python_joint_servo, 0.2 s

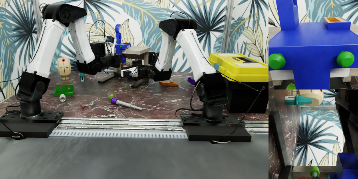R joints 25 136 64 71 -38 -91, 453 22 91, 45 89 -2, 1 1 100, 0. L joints -31 120 47 75 -8 1, 458 54 148, 92 -40 2, -40 -92 0, 26. Camera -658 -73 354, 95 4 -32, 4 -100 0
right.servo_j([0.438, 2.373, 1.115, 1.243, -0.661, -1.595])
right.gripper.move(0.000)
left.servo_j([-0.542, 2.089, 0.818, 1.312, -0.138, 0.021])
left.gripper.move(0.026)

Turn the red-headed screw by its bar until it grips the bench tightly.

right.servo_j([0.412, 2.388, 1.146, 1.218, -0.694, -1.605])
left.gripper.move(0.000)
